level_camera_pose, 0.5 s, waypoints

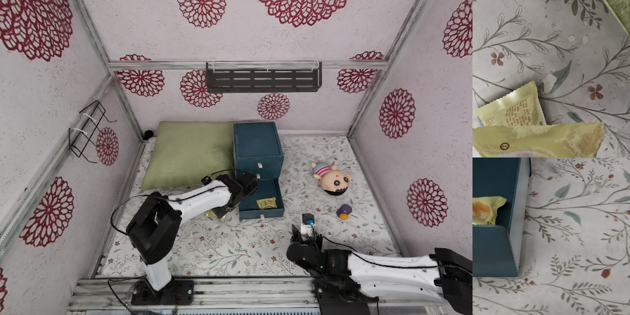R 227 796 324, -6 46 89, 100 -1 7, 35. L -68 786 411, -28 89 36, 72 -5 69, 42. Camera 885, 0 77 64, 100 1 0
R557699331494546589600499507035 L483697353472589536572495569042

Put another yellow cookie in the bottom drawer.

R557699331494546588600499507036 L514691365470588537568493573039
